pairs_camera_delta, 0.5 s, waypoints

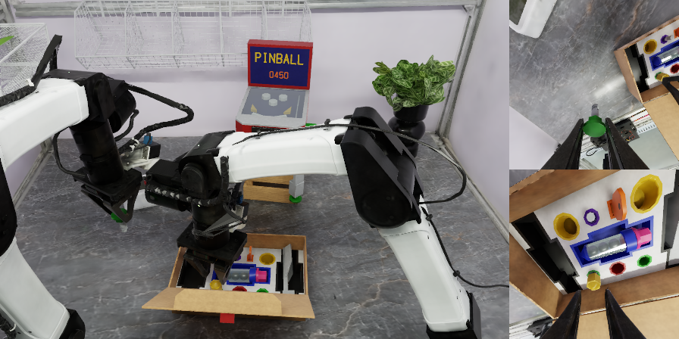R -70 184 771, 0 81 58, 91 24 -33, 33. L -240 75 773, 5 77 64, 84 32 -44, 27. Camera 678, 0 -81 -58

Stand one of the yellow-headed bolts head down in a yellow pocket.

R: position x=+1 y=+11 z=+11 rotation rx=-0.1 ry=+7.5 rz=+6.0 grip=+1 | L: position x=+0 y=+0 z=+0 grip=-11
